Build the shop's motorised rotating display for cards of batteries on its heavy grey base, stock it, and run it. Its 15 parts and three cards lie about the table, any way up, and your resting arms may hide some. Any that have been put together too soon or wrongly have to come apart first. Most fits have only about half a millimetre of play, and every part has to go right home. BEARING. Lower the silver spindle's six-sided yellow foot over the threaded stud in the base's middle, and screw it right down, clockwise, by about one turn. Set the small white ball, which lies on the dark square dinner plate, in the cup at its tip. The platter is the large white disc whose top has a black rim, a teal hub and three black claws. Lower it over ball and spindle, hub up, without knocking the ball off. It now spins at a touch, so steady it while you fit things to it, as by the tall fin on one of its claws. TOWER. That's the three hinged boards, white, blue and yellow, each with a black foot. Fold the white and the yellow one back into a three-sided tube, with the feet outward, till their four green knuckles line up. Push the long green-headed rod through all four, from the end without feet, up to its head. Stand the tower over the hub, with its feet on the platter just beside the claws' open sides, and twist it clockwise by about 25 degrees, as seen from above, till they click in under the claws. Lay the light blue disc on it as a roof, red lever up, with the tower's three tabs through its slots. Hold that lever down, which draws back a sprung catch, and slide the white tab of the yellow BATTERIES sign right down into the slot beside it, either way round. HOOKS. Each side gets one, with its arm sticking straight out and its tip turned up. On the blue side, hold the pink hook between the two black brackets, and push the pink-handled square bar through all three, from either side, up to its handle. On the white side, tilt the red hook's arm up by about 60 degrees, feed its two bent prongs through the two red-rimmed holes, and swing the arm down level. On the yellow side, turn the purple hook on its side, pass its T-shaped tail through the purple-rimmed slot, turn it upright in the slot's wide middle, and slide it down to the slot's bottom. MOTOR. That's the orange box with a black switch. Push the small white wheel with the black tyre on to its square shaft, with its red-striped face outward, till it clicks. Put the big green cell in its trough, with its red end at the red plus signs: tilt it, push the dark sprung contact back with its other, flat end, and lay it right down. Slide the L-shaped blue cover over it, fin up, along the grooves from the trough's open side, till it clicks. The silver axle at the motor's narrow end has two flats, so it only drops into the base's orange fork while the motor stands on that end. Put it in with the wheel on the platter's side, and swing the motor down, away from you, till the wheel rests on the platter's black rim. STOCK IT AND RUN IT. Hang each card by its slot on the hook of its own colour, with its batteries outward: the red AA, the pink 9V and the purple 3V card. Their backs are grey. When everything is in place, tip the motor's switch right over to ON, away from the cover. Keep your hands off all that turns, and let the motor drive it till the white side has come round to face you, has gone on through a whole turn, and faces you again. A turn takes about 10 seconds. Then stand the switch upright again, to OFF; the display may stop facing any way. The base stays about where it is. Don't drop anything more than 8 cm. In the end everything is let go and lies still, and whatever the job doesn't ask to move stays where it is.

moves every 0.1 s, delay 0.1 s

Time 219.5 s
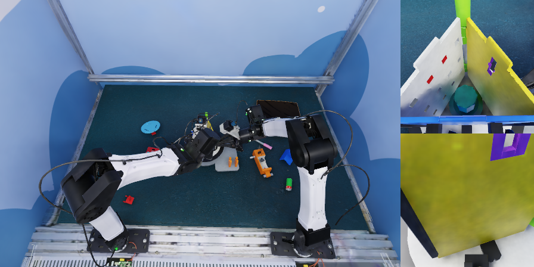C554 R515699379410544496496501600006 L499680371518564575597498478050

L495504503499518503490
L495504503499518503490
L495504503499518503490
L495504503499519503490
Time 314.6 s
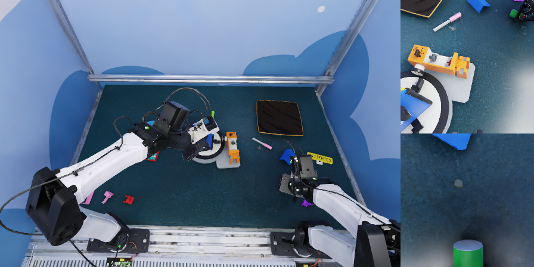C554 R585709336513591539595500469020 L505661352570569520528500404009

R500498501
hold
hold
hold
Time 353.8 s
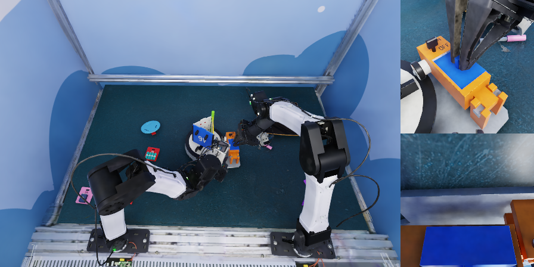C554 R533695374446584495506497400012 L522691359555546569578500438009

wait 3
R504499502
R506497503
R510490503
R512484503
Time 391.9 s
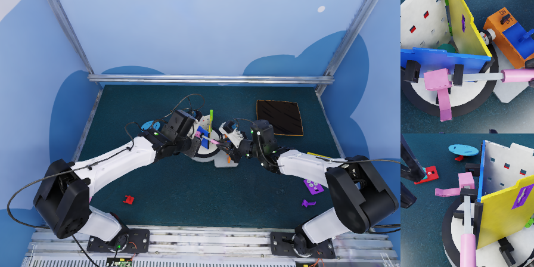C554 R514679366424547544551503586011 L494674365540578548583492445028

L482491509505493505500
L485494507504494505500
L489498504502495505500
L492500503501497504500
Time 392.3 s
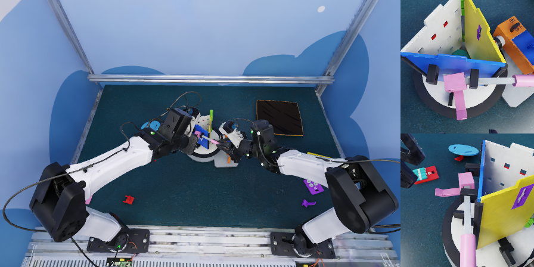C554 R514679366424547544551503586011 L491672367537577553585495447028

L495500502
L498499502
L501498501
L502498501
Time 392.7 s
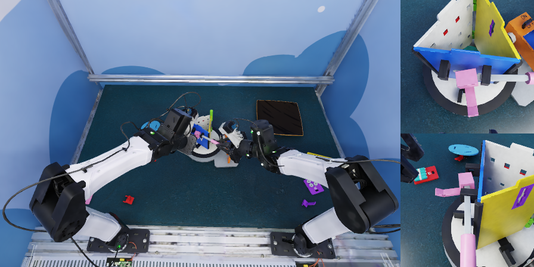C554 R514679366424547544551503586011 L489672368533577554586498449028

L502498501
L502498501
L502498500
L502499500
hold
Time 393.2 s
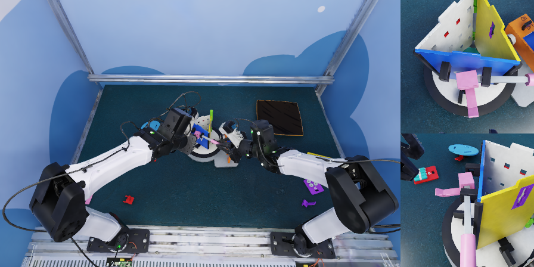C554 R514679366424547544551503586011 L489672368533577554586498449028

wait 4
R499500500
R499500500500501499490
R498500500
R497500501499502499490
R497500501
R496500501499503499490
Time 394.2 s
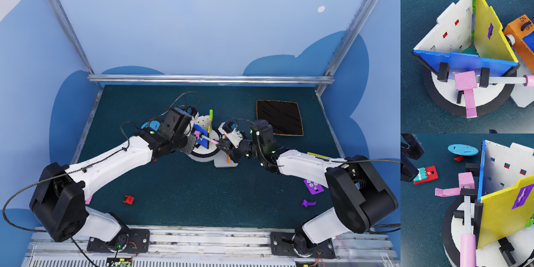C554 R514679366424548544552503586011 L489672368533577554586498449028

R497500501
R497500501
R497500501
R497500502500502499490
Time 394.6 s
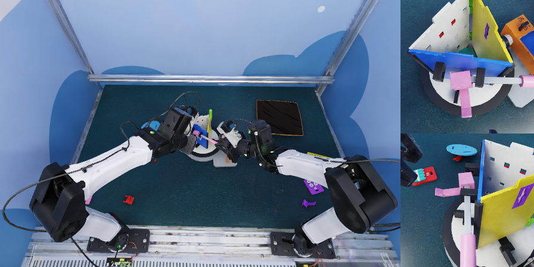C554 R513678366425548545553503585011 L489672368534577554586498449028

R497500502
R497500501500503499490
R497500501500503499490
R497500502500503499490
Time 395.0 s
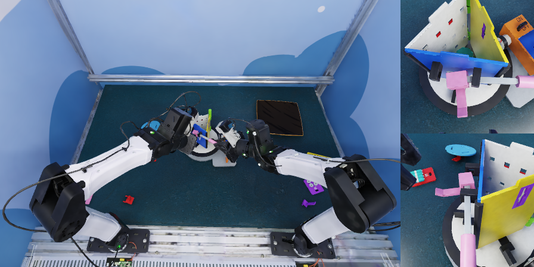C554 R512678366426549546554503584011 L489672368534577554586498449028

R497500502
R497500502500503499490
R497500502
R498499502
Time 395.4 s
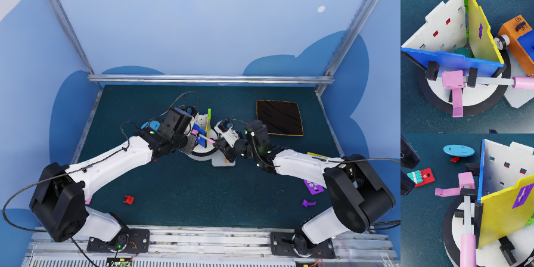C554 R511678367427549547556503583011 L489672368534577554586498449028

R498499502500502499490
R497499502
R497499503500503499490
R497499503
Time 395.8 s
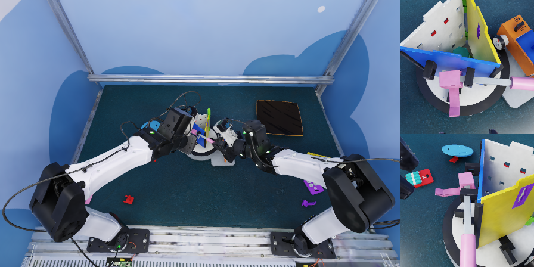C554 R510678367428550548557503582011 L489672368534577554586498449028

R497499502500503499490
R497500502
R498500503
R498499503500502499490
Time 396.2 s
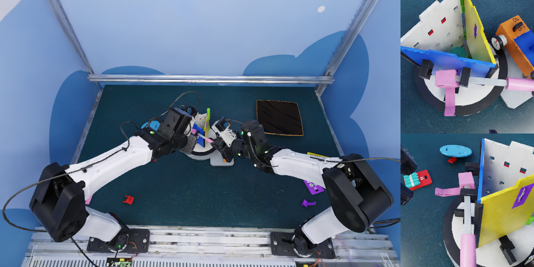C554 R509678367429551549558503581011 L489672368534577554586498449028

R497500502
R497500502500503498490
R497500503501503499490
R498500503500503499490
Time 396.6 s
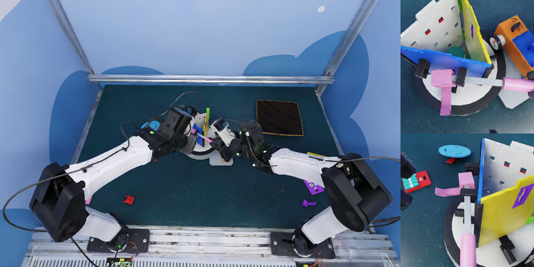C554 R508678367430551550560503580011 L489672368534577554586498449028

R498500503
R498500503
R499500502
R499500502501502499490
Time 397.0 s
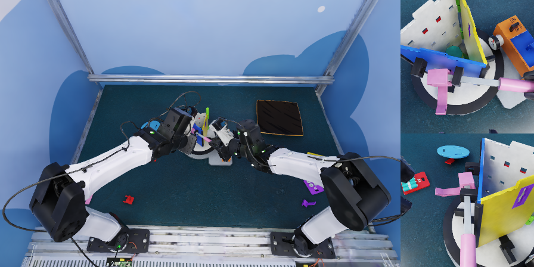C554 R507678368431551551561503579011 L489672368534577554586498449028

hold
hold
hold
hold
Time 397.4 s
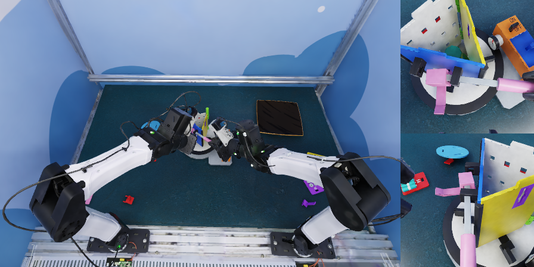C554 R507678368431552551561503579011 L489672368534577554586498449028

hold
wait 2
R499500502
R497500503
R496500504
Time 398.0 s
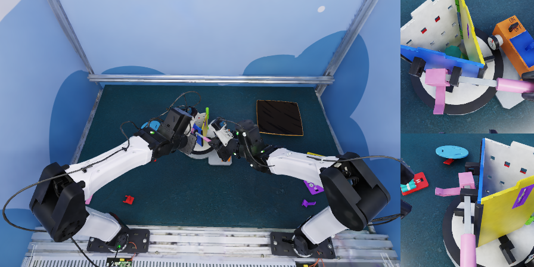C554 R507678368432552552561503579011 L489672368534577554586498449028

R496500504
R496501504
R497501504
R498501503
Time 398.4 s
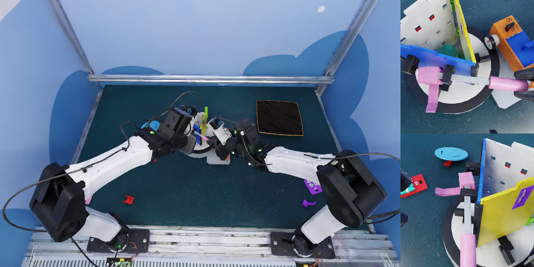C554 R505678369432552552562502579011 L489672368534577554586498449028

R499501502
hold
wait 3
R500501500499500500507
hold
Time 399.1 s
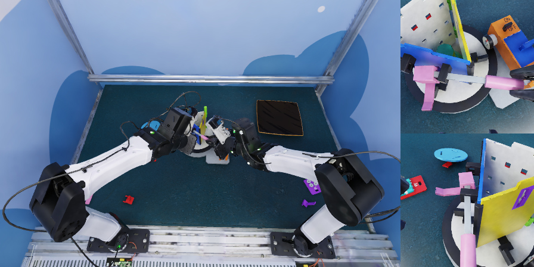C554 R505678370432552552562502579011 L489672368534577554586498449028

R500501500499500500514
R501501499499500499508
R501499500500500500507
R502496499
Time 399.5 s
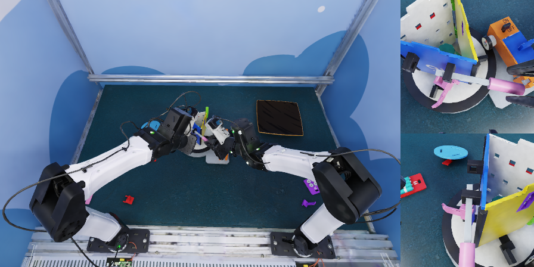C554 R504679370432553551562503579022 L489672368534577554586498449028

R503496499
R505495500
R507494499
R509492496
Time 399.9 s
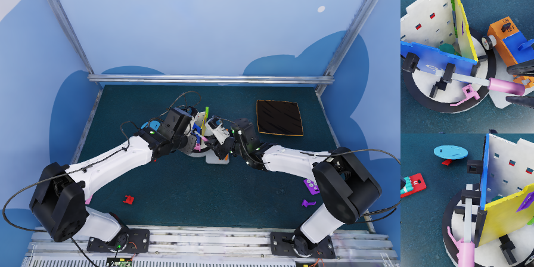C554 R504679370432553551562503579023 L489672368534577554586498449028

R513489492
R516489490
R514495489
R513499488
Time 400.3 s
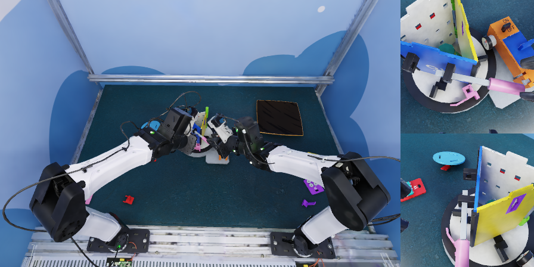C554 R507675370432551553563502578023 L489672368534577554586498449028

R512502487498498498500
R512502487498498498500
R511501487
R510501488
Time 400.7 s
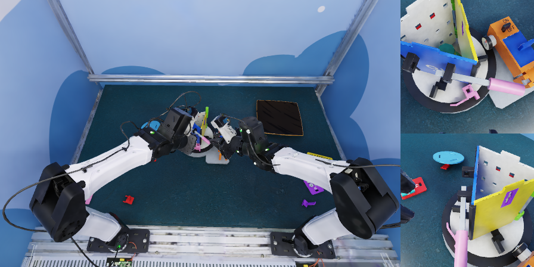C554 R509673368433551553563502578023 L489672368534577554586498449028

R510502489
R511502489
R509503490
R506505491
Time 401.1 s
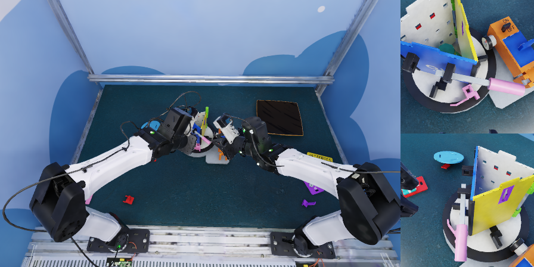C554 R511671367433551554563502577023 L489672368534577554586498449028

R504505492
R504506492
R504506493
R504505493
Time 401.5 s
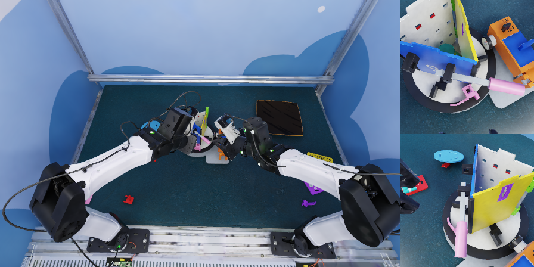C554 R512672366433552553563502578023 L489672368534577554586498449028

R503503495
R501501497
hold
hold
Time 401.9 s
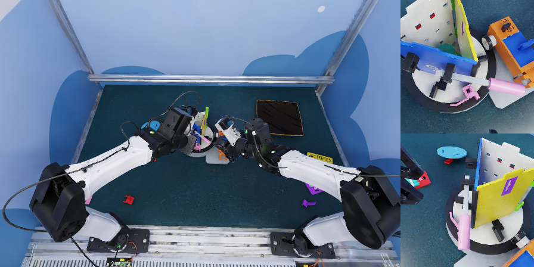C554 R512673365432552552562502579023 L489672368534577554586498449028

hold
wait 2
R498502499501501501500
R496504498502501502500
R493508500504503505500
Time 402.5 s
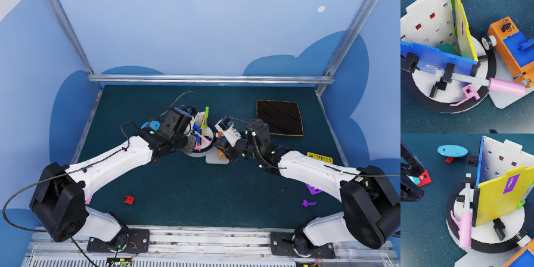C554 R513674364432553551561502579023 L489672368534577554586498449028

R491508503506504508500
R487508507507505509505
R486508511506506509505
R488502513505505507500
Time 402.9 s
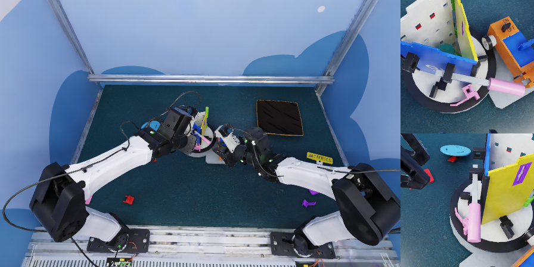C554 R511678362430548553562503579026 L489672368534577554586498449028

R489497514505505506500
R490496513504504505500
R490500512502503503500
R489502511501503502500
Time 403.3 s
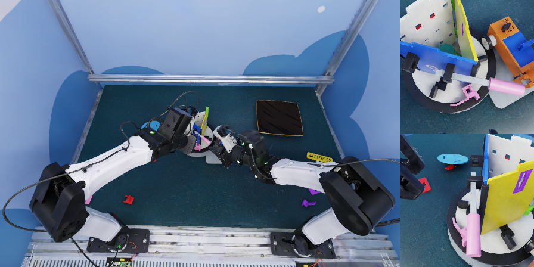C554 R509679364429543556563503578027 L489672368534577554586498449028

R489500512501503502500
R489496512502503502500
R490494512502503502500
R491495511502503502500
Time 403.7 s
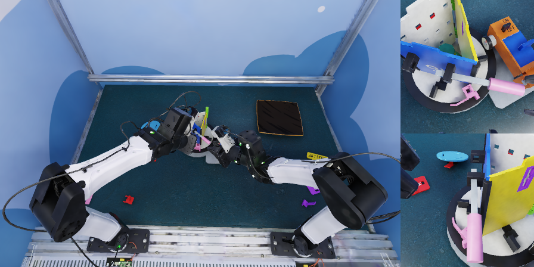C554 R507681365430544556563503577027 L489672368534577554586498449028

R492496509502502502500
R494497508502502502500
R494496508502502502500
R494496508501502502500
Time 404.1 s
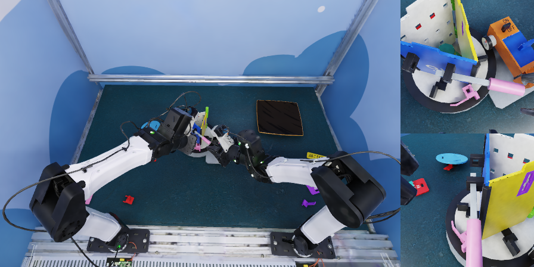C554 R507681366429543556563503577027 L489672368534577554586498449028

R495497507
R496498506
R497497504
R498498502
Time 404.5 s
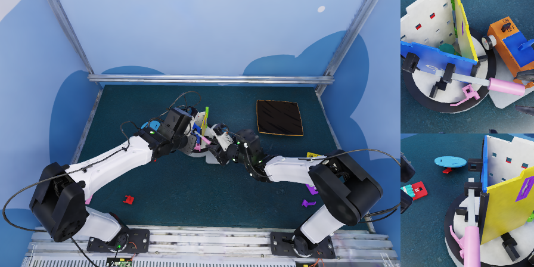C554 R506681368430542557564503577027 L489672368534577554586498449028

R499498501
hold
hold
R500501500500500500494
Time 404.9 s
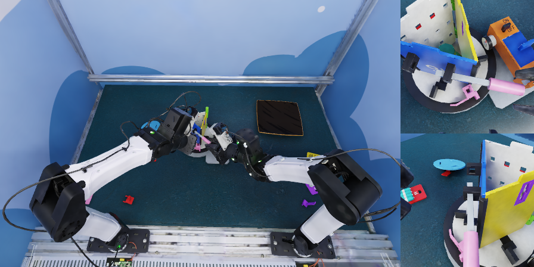C554 R505680368430541558565503576027 L489672368534577554586498449028

R500501501501500500494
R500501501501500500484
R501501500500500499487
R501500500500500499493
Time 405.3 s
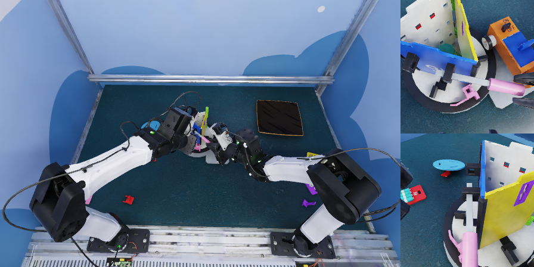C554 R505680368430541558565503576014 L489672368534577554586498449028

hold
hold
hold
R501500499500500500489
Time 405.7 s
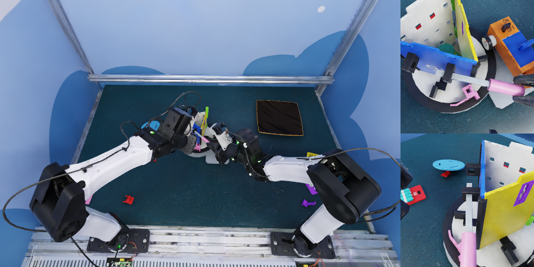C554 R505680368430541558565503576012 L489672368534577554586498449028

hold
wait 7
R500500499500501499490
hold
R500498498498502498490
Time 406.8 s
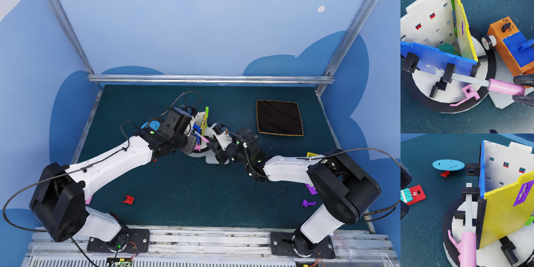C554 R505680368430541558565503576012 L489672368534577554586498449028

R499498498497503497490
R499497498495504496490
R498496499495505495490
R499496498495504496490
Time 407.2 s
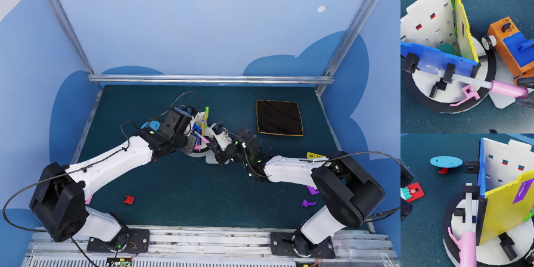C554 R506679368433545559567502574012 L489672368534577554586498449028

R500497497496504497490
R502498498497503499490
R503499499497502499490
R504499499
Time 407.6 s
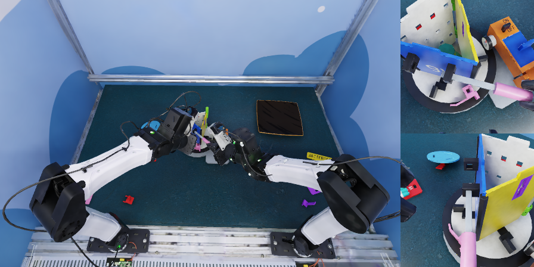C554 R506679366436548560569502572011 L489672368534577554586498449028

R506500498
R506500497
R506501496
R506501494
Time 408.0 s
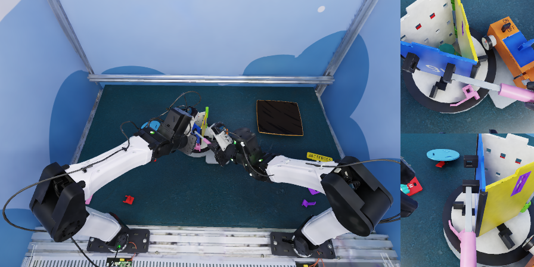C554 R507678365437549560570502572011 L489672368534577554586498449028

R507501494
R506501495
R506501496
R506501496
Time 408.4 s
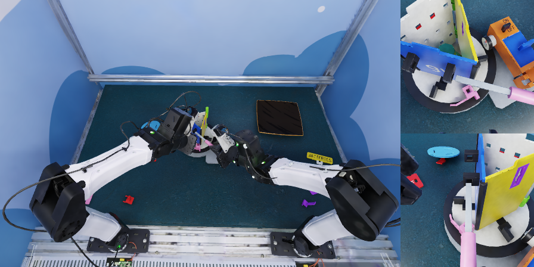C554 R509679363437550560570502572011 L489672368534577554586498449028

R506501496
R505500496
R504500497
R503500498
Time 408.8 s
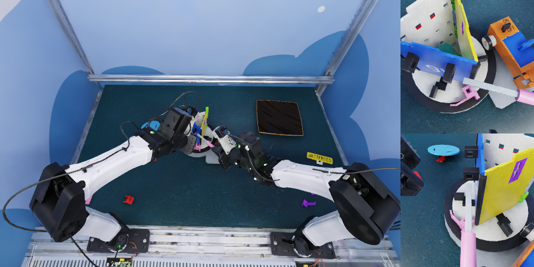C554 R510679362437550560570502572011 L489672368534577554586498449028

R503501499
R502501500
R502501500
hold
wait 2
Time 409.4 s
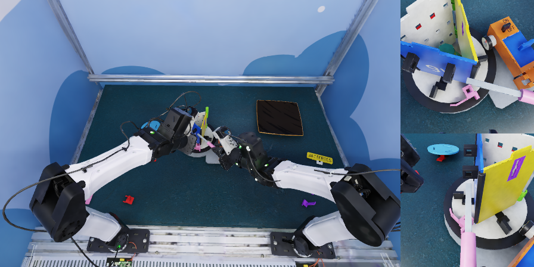C554 R511679362438550560570502571011 L489672368534577554586498449028

hold
hold
hold
hold
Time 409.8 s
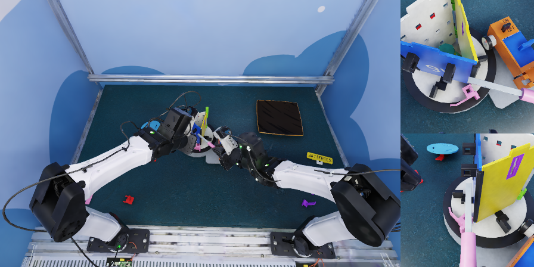C554 R511679362437550560570503571011 L489672368534577554586498449028

hold
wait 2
R503498499
R506497498501501501490
R515493492
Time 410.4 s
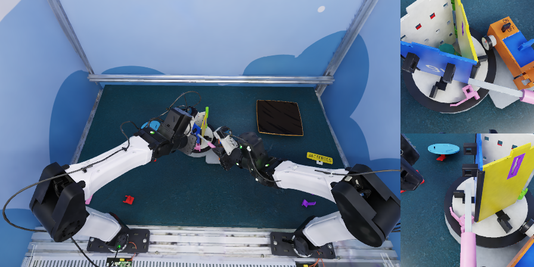C554 R511679361437550560570503571011 L489672368534577554586498449028

R523490488
R530486484
R533486481
R529493481498498497490
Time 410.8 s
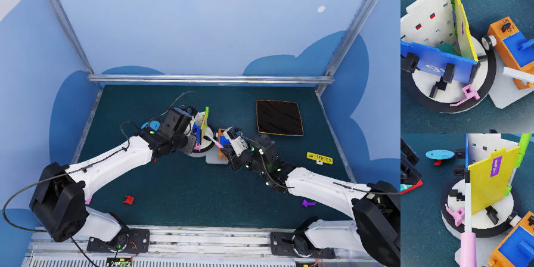C554 R519673358437546563572504569011 L489672368534577554586498449028

R531499481497497496490 L505498498501499500500
R534503481496497495490 L510496497501497499500
R538503480495497495490 L513494496502495499500
R525504483496496495490 L510494498502496499500
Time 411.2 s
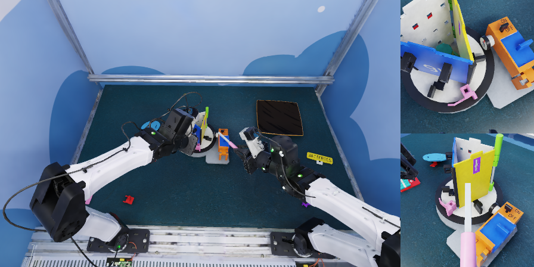C554 R531667354438544565573503568011 L491672367534577554586498449028

R524506484495495495490 L514496498504491499515
R529510486494494495490 L520498498506487499515
R537506487495495496490 L529498496508484499508
R526503487497494497490 L521496499507485498500
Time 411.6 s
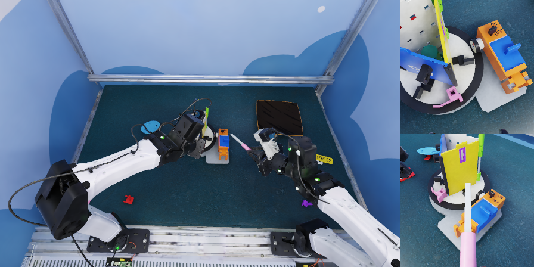C554 R542666351440547565574503567011 L497672364531576558588499453042

R521503489497492498490 L518502502509483497510
R523503493497491498490 L520510502510481497510
R532500499498493499490 L525518500510479497505
R520497498500492499490 L520513499508483497500
